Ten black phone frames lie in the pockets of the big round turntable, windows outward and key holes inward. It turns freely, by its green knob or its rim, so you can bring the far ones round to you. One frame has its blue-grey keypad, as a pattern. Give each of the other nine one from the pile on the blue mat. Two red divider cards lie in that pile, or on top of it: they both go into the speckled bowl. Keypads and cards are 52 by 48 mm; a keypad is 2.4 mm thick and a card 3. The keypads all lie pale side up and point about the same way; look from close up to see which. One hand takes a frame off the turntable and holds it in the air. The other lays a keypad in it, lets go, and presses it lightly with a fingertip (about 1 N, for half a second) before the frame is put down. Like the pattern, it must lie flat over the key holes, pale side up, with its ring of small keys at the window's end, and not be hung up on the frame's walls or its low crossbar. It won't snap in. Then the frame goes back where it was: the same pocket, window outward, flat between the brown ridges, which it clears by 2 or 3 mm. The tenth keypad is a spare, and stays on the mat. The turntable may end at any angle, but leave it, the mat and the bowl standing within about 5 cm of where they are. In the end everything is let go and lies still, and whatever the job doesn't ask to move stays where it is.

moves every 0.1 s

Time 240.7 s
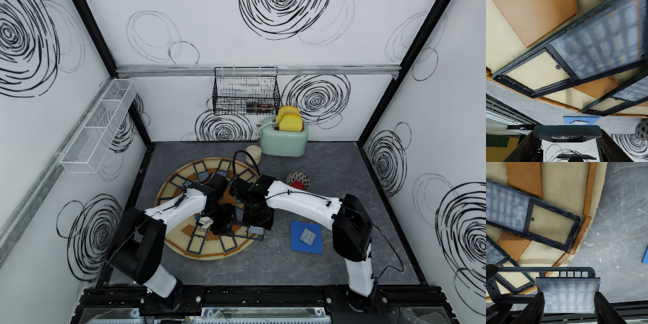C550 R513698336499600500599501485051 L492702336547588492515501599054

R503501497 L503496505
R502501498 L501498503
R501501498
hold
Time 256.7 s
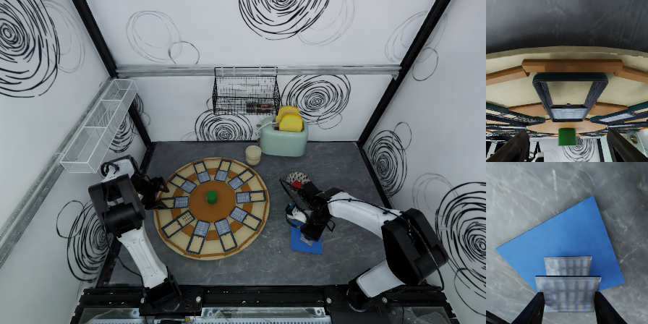C550 R565712336500600499557500582051 L420706367548587507487499599074

L503489468499481500500
L499491466500477500500
L496489469502475501500
L497489471504474501500
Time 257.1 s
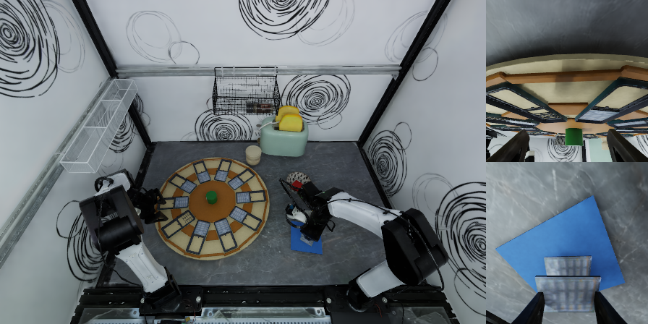C550 R565712336500600499557500582051 L421706353546588514466503594074

L500490471503475501500
L500491482503481501500
L501491487503484501500
L503493488503485500500
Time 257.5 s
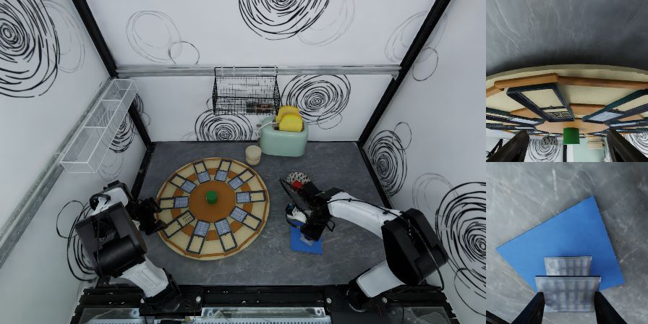C550 R565712336500600499557500582051 L422705345541588523449501586074

L505494483502485499500
L504493486502487499500
L503496493502490500500
L503500497502493500500
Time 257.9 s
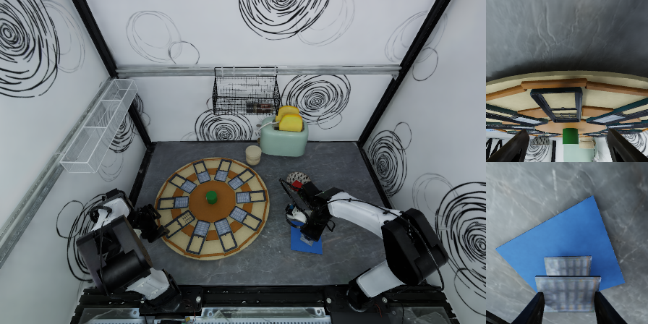C550 R565712336500600499557500582051 L423704340538588528440501580074

L503502498502494500500
L503502499502495500500
L503501499502495500500
L503501499502495500500
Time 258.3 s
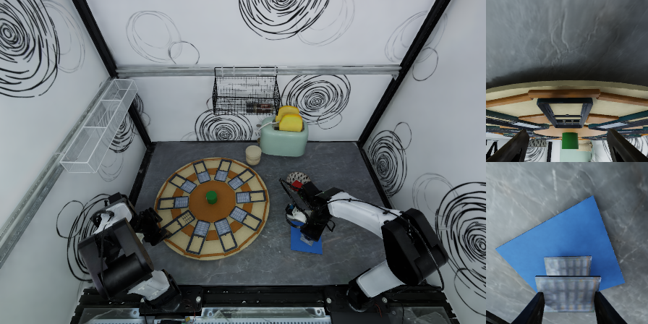C550 R565712336500600499557500582051 L425707338537588529436501577074

L503500500502496500500
L501498501502497500500
L500495503502498500500
L500494503
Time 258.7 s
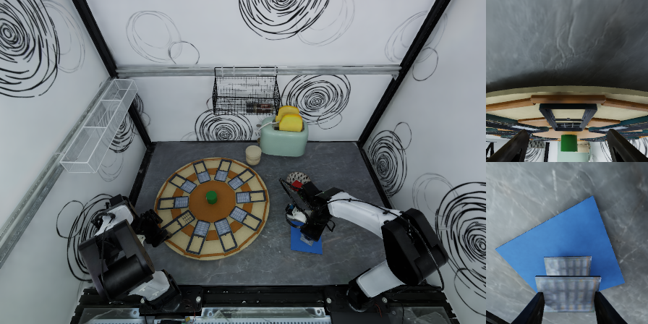C550 R565712336500600499557500582051 L425708338537588530435501576074

L501495502
L501494502
L501495502
L501496501
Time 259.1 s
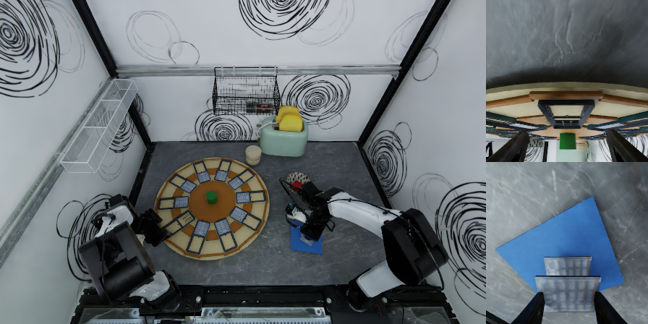C550 R565712336500600500557500582051 L425708338536588532434500575074

L501498500
hold
hold
L501504500
L501509499
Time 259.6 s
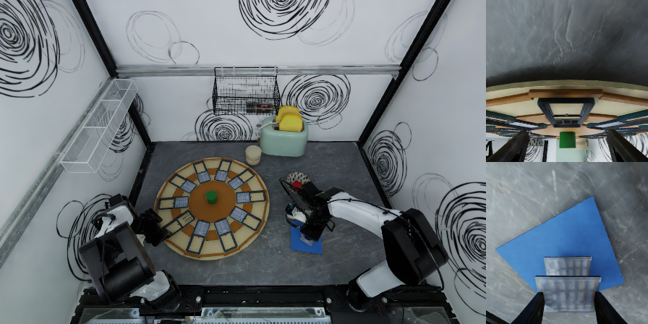C550 R565712336500600500557500582051 L425707338536587532434500575074

L501510499
L501512499
L500513500
L500514500
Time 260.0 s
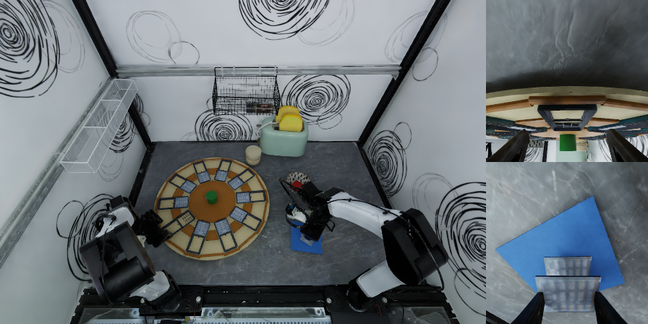C550 R565712336500600500557500582051 L425709338536587533434499575074

L500515500
L500515500
L499512500
L499510500
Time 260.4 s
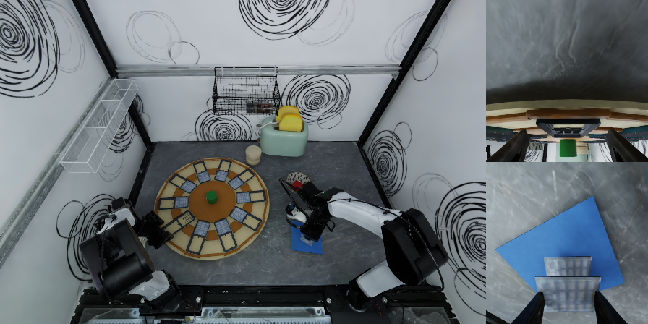C550 R565712336500600500557500582051 L425712338536587533434500575074

L500508500
L501507500
L501507499
L500507499
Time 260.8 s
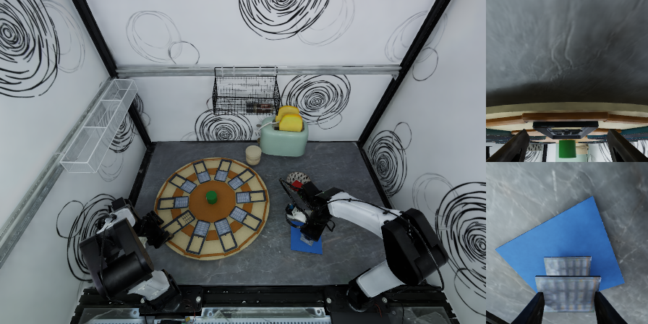C550 R565712336500600500557500582051 L425713338536587533434499575074

L501506498
L500503499
hold
hold
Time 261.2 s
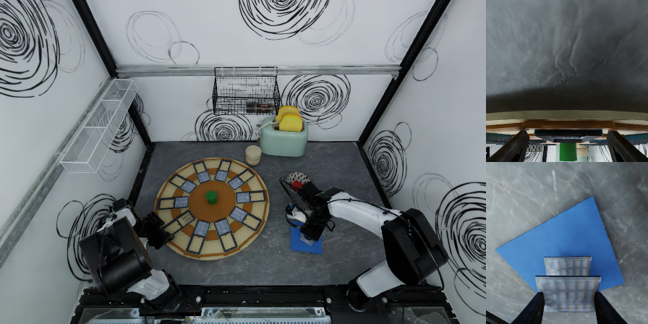C550 R565712336500600500557500582051 L425714338537587532434500575074

hold
R492492499 L500500500500500500470
R484484499 L500500500500500500470
R475476498500502499500 L500500500500500500483
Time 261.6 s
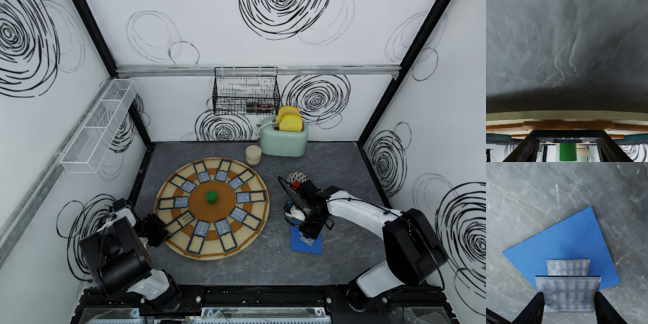C550 R562709338499600502556499583051 L425714338537587532434500575054

R469474494499504499500 L500500500500500500492
R475479491497506498500 L500500500500500500491
R482487489496514497500 L500494500500500500491
R487493489495522496500 L500488500
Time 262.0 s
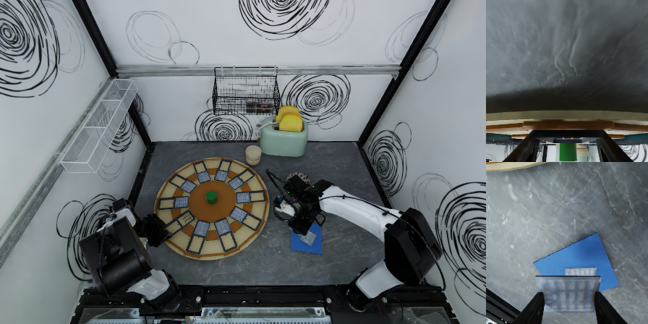C550 R551702338497600503560499580051 L426714338537587532434501575054

R487496489495527497500 L501477500
R485496491496530497500 L502466501
R484497492497531497500 L515465501501505501490
R482497492498531498500 L530469499500511501490
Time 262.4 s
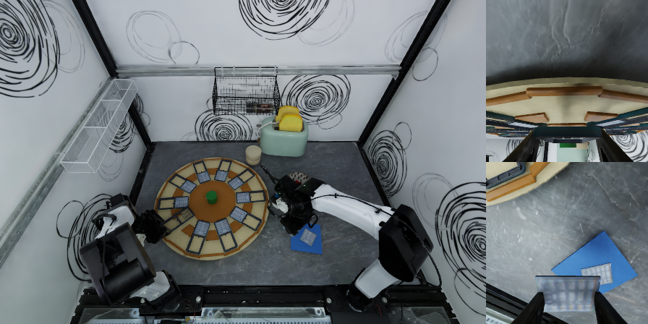C550 R545700336498600501577501563051 L427706339537587532436498577054

R483498493498530498500 L543481495498515500490
R486498494498528498500 L546488494498516499490
R489499495498524498500 L538492496499513500490
R489499495498523498500 L538494496499513500490
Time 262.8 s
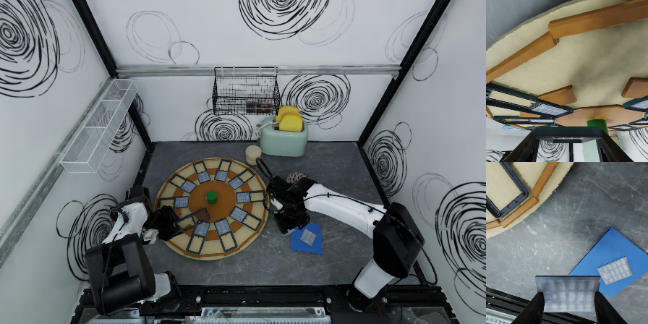C550 R540699336498600501590501543051 L442703339543587524452499588054

R488499494498523497500 L540496495499513500490
R488499494498521497500 L538497495499512501490
R488499494499522498500 L538497496499512501490
R489499494498523498500 L538497498500513501490
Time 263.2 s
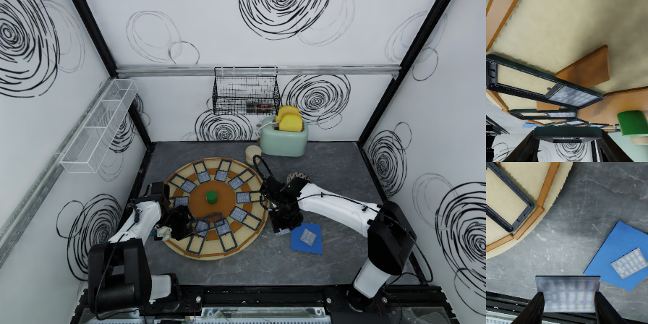C550 R535698335498600501597502526051 L456702337547587515469501595054

R489499494498521498500 L535497500501512501490
R488499495498521498500 L535496502501512502490
R487499494498522498500 L537496505502512502490
R489500494498521497500 L535495507502512502490
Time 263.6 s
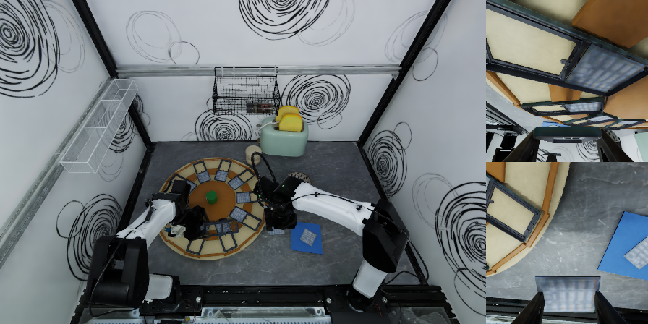C550 R530696334498600501600502507051 L469703335548587505486502599054

R487500495498521497500 L536494508503512501490
R486501495498520497500 L536494509503512501490
R487501496498519497500 L536494508503512501490
R484503496499514497500 L531495508503510501490
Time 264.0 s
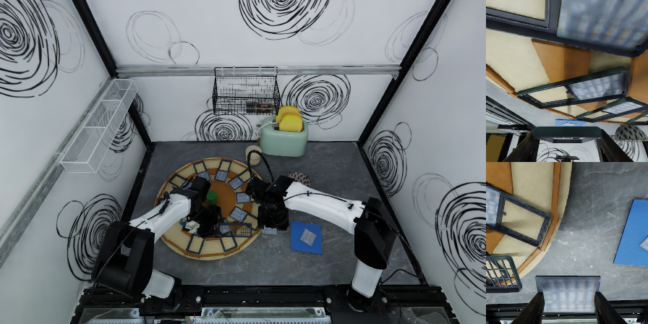C550 R524696334498600500600502491051 L481702335549587497502502600054

R483504497499510497500 L524495508503507501490
R483505498499506497500 L519495507503505501490
R486505499499504497500 L516495507503504501490
R491505498499503497500 L513495507503504501490
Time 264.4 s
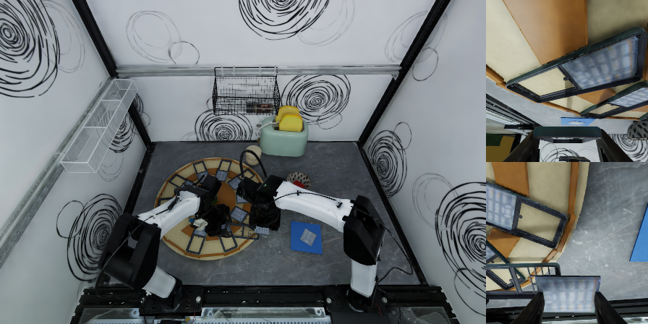C550 R518696335497600500599503486051 L487702335548587493510502599054

R493504498499502497500 L511496507503503501490
R495505497499502497500 L509496507503502501490
R494504497499502497500 L509496507503502501490
R495505497499502496500 L509495507503502501490
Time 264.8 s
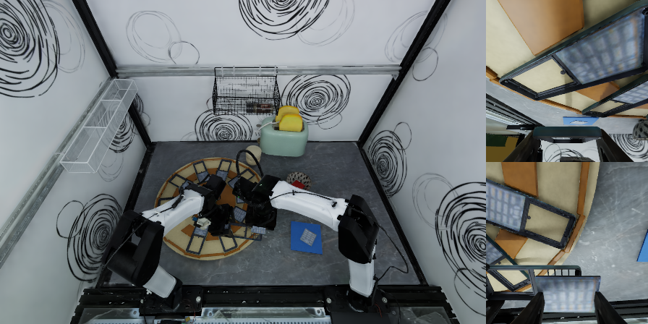C550 R515696335497600500599503485051 L490702335548588492514502599054

R494505497499501496500 L510495507503503501490
R498505497499501496500 L507496506503502501490
R501504496499501496500 L504496506
R504504496499501497500 L502496506
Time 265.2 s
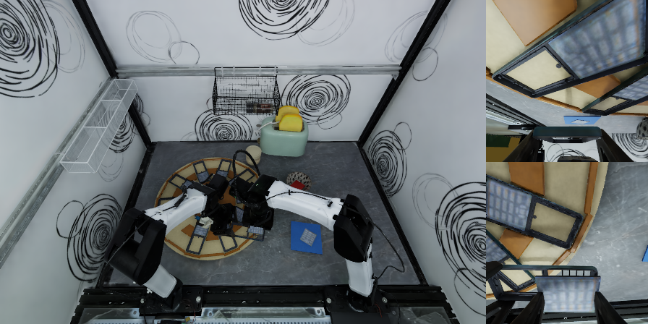C550 R513697335498600500599502485051 L492702335547588491516501599054

R504504497499501497500 L501496506
R504504497499501497500 L501496506
R503504497499501497500 L501496506
R503504497499501497500 L501497505
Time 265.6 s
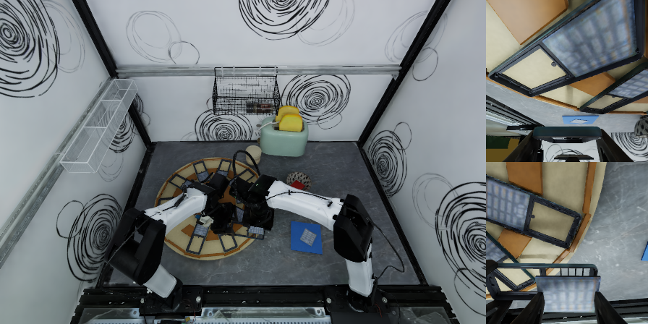C550 R513697335498600499599501485051 L492701337547588493516500599053

R503503498 L501499502
R502502499
hold
hold
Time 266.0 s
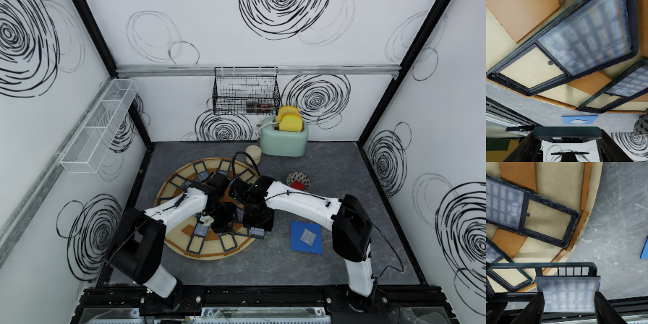C550 R513698334500600499599500484051 L492701337547588493516499599054

hold
R500502500
R500504499
R500506499
R500508499
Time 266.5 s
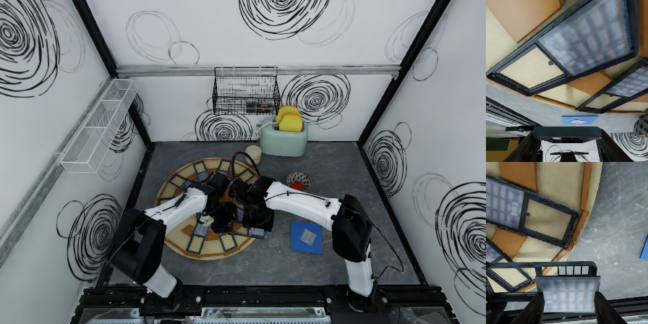C550 R513698334500600499599500484051 L492701337547588493516499599054

R500509499
R500511498
R500509498
R500508499
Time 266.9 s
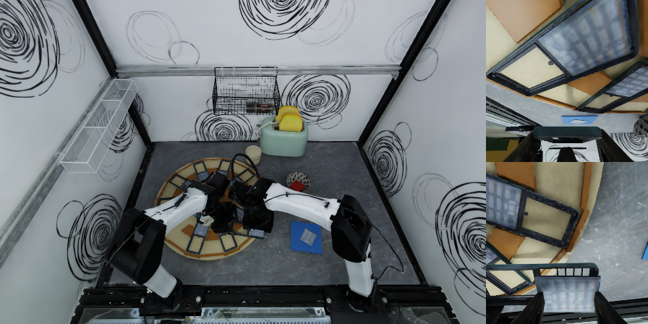C550 R513699334500600499599499484051 L492701337547588493516499599054

R500506500
R500505500
R501506500
R501505500
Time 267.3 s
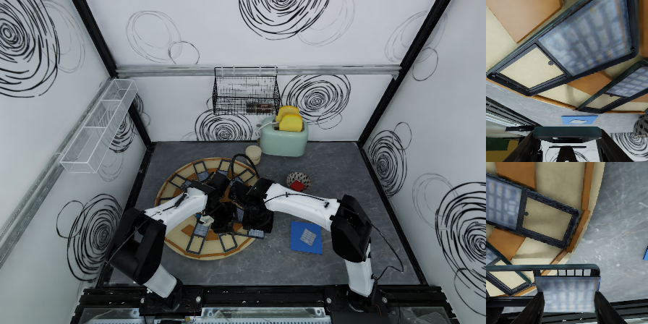C550 R513700334500600499599500484051 L492701337547588493516499599054

R501504500
R500502500
hold
hold
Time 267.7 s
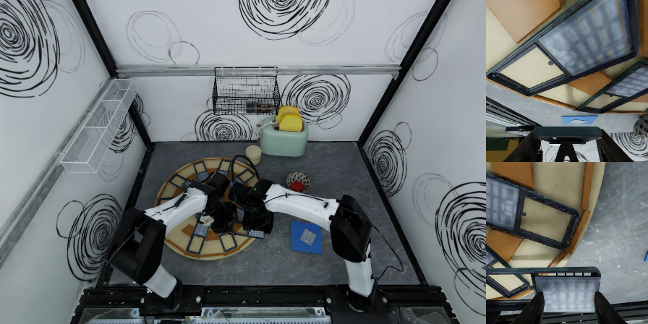C550 R513701334500600499599500484051 L492701337547588493516499599054

hold
hold
R500500500500499500514
R500500500500499500512
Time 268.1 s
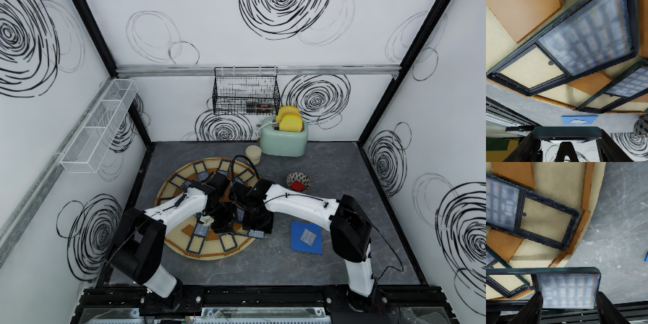C550 R513701334500600499599500484059 L492701337547588493516499599054

R500500500500499500508
hold
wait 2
R500492500
R500484500
